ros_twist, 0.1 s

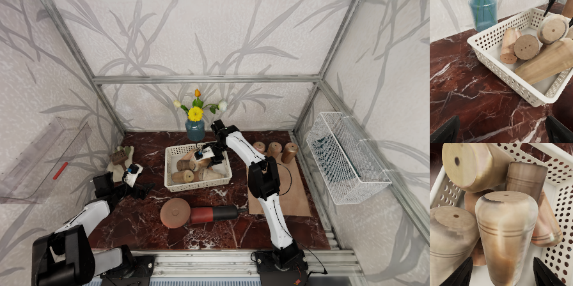R 436 -12 119, 0 55 -83, 88 40 26, 68. L 329 274 127, 68 -55 -48, -62 -78 1, 95. Camera -91 -45 878, 64 -1 -76, -4 -100 -1

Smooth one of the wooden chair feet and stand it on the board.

right_twist: {linear: {x: 0.010, y: 0.009, z: -0.042}, angular: {x: 0.01, y: -0.02, z: 0.01}}
right_gripper: {position: 0.068}
left_twist: {linear: {x: 0.000, y: 0.000, z: 0.000}, angular: {x: 0.00, y: 0.00, z: 0.00}}
left_gripper: {position: 0.095}
